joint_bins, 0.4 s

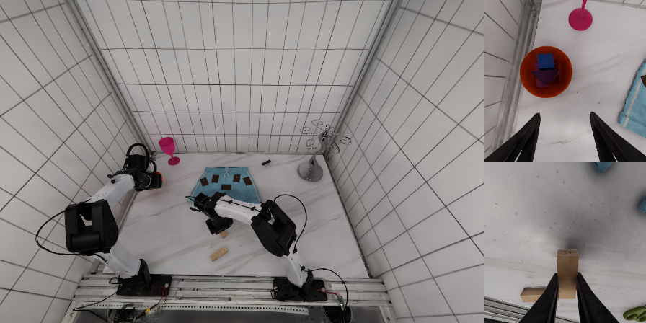R joints 57 118 89 -60 2 25, 218 20 40, 4 0 -100, 54 -84 2, 24. L joints 9 97 71 -34 -2 -2, 411 375 112, 48 10 -87, 20 -98 0, 68. Camera -124 -89 880, 67 2 -74, 2 -100 -1

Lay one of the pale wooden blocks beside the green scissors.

103 99 89 139 127 107 0 128 128 128 128 128 128 187
